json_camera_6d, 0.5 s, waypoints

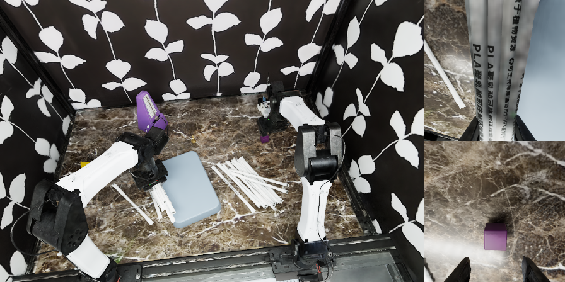R 226 -38 1002, -5 37 93, 96 -25 15, 53. L -195 153 849, 2 59 81, 84 -45 30, 33. Camera 879, -3 -57 -82
{"right": {"position": [0.226, -0.038, 1.002], "rotation": [-0.289, -0.892, 0.347, 0.956, -0.252, 0.149], "gripper": 0.053}, "left": {"position": [-0.195, 0.153, 0.849], "rotation": [-0.540, -0.674, 0.505, 0.842, -0.449, 0.300], "gripper": 0.033}}

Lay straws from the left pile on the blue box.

{"right": {"position": [0.226, -0.038, 1.002], "rotation": [-0.288, -0.893, 0.347, 0.957, -0.252, 0.146], "gripper": 0.052}, "left": {"position": [-0.101, 0.135, 0.878], "rotation": [-0.391, -0.745, 0.541, 0.920, -0.330, 0.211], "gripper": 0.031}}
